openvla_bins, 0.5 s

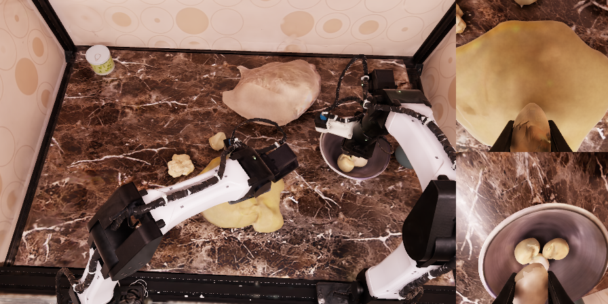R 310 -15 838, -3 30 95, 40 -87 29, 32. L 34 87 833, -8 15 98, 94 -31 13, 35. Camera 866, 0 -42 -91

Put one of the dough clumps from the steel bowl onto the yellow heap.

128 128 128 128 128 128 81 129 128 127 128 128 128 88
